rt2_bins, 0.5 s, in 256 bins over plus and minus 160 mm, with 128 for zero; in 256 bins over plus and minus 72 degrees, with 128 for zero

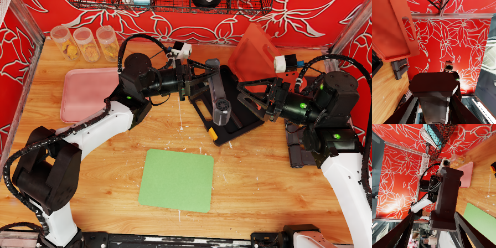R 316 -142 326, 40 91 -11, 19 -21 -96, 74. L 387 -78 282, 12 -99 6, -3 6 100, 50. Camera -2 -4 852, 41 -1 -91, 0 -100 2

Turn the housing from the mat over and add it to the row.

0 129 127 128 128 128 128 55 129 127 127 127 127 127 228
